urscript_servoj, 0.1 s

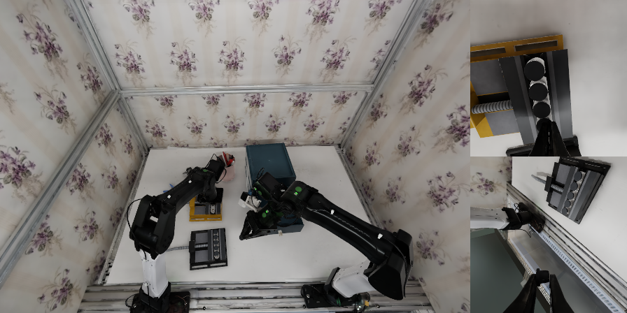R joints 45 86 79 -63 -39 32, 144 0 230, -24 64 -73, 27 -67 -69, 13. L joints -27 113 86 -54 0 -18, 361 121 70, 15 -6 -99, -15 -99 4, 0. Camera -114 34 904, 66 -2 -75, -5 -100 -2
servoj([0.7829, 1.4938, 1.3837, -1.1014, -0.6744, 0.5622]) # right
rq_move(216) # right
servoj([-0.4702, 1.9695, 1.5033, -0.9431, -0.0010, -0.3167]) # left
rq_move(255) # left

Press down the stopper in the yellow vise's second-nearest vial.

servoj([0.7797, 1.4630, 1.3751, -1.0592, -0.6853, 0.5629]) # right
rq_move(224) # right
servoj([-0.4712, 1.9919, 1.4685, -0.9360, -0.0098, -0.3160]) # left
